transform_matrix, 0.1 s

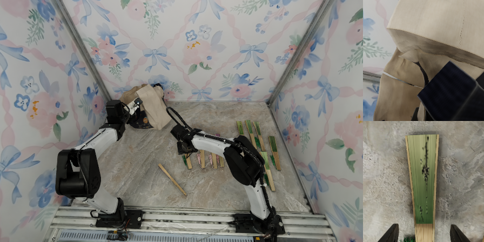R 346 12 37, 33 8 -94, 21 -98 -1, 55. L 500 328 215, 92 6 -39, -27 -62 -74, 6. Camera -94 2 850, 62 4 -78, 3 -100 -3
right matrix: 0.919 0.209 0.334 0.346 0.192 -0.978 0.083 0.012 0.344 -0.012 -0.939 0.037; gripper: 0.055
left matrix: 0.287 -0.267 0.920 0.500 -0.781 -0.621 0.063 0.328 0.554 -0.737 -0.387 0.215; gripper: 0.006

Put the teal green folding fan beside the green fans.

right matrix: 0.918 0.226 0.327 0.347 0.214 -0.974 0.072 0.014 0.335 0.004 -0.942 0.020
left matrix: 0.286 -0.268 0.920 0.500 -0.781 -0.621 0.062 0.328 0.555 -0.736 -0.387 0.215; gripper: 0.000
